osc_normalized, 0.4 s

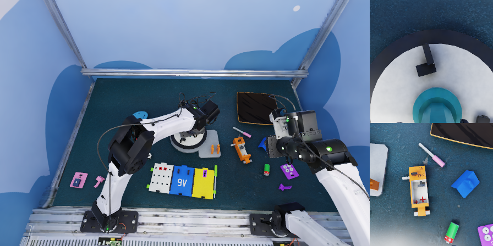R 232 -260 219, 56 10 -82, 17 -99 0, 23. L 373 27 75, 45 17 -88, 32 -95 -2, 41. Camera -123 27 847, 57 2 -82, 2 -100 0

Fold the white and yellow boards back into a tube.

[0.000, 0.000, 0.000, 0.000, 0.000, 0.000, 0.49, -0.013, -0.004, 0.000, -0.001, 0.004, -0.001, 0.10]
